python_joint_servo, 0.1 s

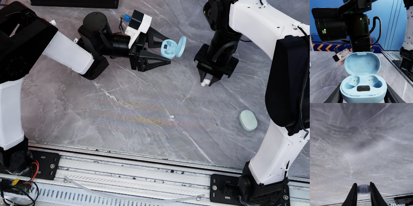R joints 20 108 80 -71 -8 43, 283 -173 69, -18 9 -98, -40 -92 -2, 19. L joints -31 120 51 76 62 -11, 305 -52 151, -6 -100 6, -100 6 7, 58. Camera -99 -70 701, 42 5 -91, 13 -99 0
right.servo_j([0.357, 1.876, 1.403, -1.246, -0.146, 0.748])
right.gripper.move(0.019)
left.servo_j([-0.536, 2.096, 0.886, 1.335, 1.079, -0.193])
left.gripper.move(0.058)

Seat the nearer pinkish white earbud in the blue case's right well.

right.servo_j([0.359, 1.609, 1.256, -1.195, -0.075, 0.720])
right.gripper.move(0.014)
left.gripper.move(0.046)
